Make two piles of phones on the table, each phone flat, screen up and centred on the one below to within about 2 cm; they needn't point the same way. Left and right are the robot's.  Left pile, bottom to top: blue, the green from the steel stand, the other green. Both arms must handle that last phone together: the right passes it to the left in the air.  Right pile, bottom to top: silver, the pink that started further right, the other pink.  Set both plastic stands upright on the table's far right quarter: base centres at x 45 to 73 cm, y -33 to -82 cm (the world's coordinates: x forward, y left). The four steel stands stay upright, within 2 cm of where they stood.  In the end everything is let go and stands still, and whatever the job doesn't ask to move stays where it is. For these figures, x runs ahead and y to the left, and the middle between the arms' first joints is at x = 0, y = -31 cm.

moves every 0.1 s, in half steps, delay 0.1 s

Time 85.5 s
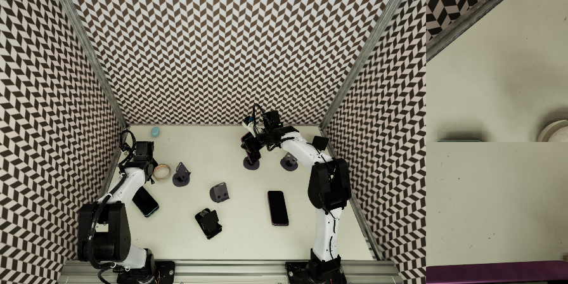C551 R540695406455577546575504566072 L416696371451572549571501570093

R501504502500500500486
R501504502500500500486
R501492502
R501480502
R499458503
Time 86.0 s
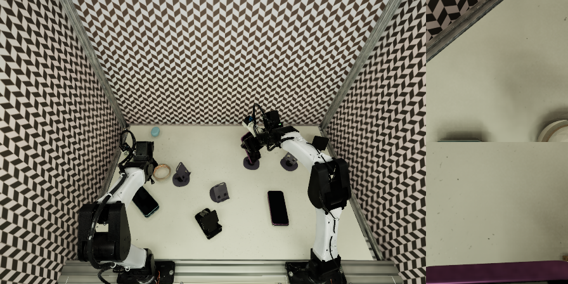C551 R540695407456577547575504566072 L416696371451572549571501570093

R498436501
R502430489496502498490
R507434475493506497490
R522472444480512492490
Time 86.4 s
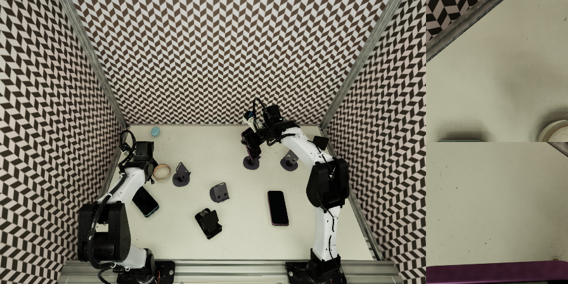C551 R540689409457577547576503565072 L416696371451572549571501570093

R533498417469520490490
R542508396465526488490
R549508381462530487490
R554504378462530487490
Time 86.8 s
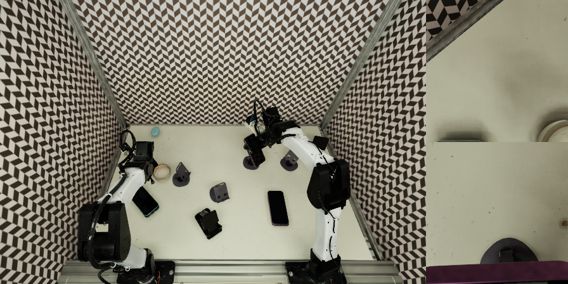C551 R544695400466586538582507557072 L416696371451572549571501570093

R555502382464532486490
R555508382463532484490
R554516378460534484490
R555520375457534483490
